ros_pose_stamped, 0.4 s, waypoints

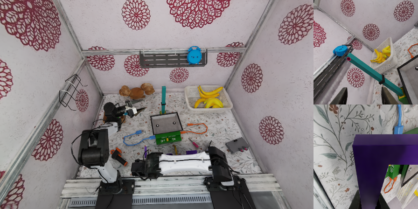R 115 61 125, 53 -12 -84, 85 0 53, 18. L 384 152 283, 28 -95 9, -57 -24 -79, 48. Camera -121 67 881, 64 -1 -77, -3 -100 -2
right_pose: {position: {x: 0.1148, y: 0.0608, z: 0.1248}, orientation: {x: 0.691, y: 0.665, z: 0.154, w: 0.238}}
right_gripper: {position: 0.0177}
left_pose: {position: {x: 0.3839, y: 0.1523, z: 0.2832}, orientation: {x: 0.310, y: -0.600, z: 0.725, w: 0.137}}
left_gripper: {position: 0.0482}

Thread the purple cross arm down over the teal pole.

right_pose: {position: {x: 0.0790, y: 0.0587, z: 0.2239}, orientation: {x: 0.566, y: 0.753, z: 0.321, w: 0.098}}
right_gripper: {position: 0.0000}
left_pose: {position: {x: 0.3841, y: 0.1525, z: 0.2825}, orientation: {x: 0.311, y: -0.602, z: 0.723, w: 0.134}}
left_gripper: {position: 0.0485}
